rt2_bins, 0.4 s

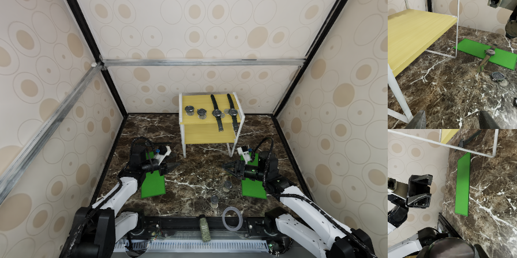R 215 -99 195, 34 89 -31, 15 -37 -92, 39. L 260 137 182, 37 -90 -24, -92 -39 3, 50. Camera -119 53 876, 64 0 -77, 0 -100 1

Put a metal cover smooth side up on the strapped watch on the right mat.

0 131 110 117 89 117 124 159 145 153 116 153 135 149 120
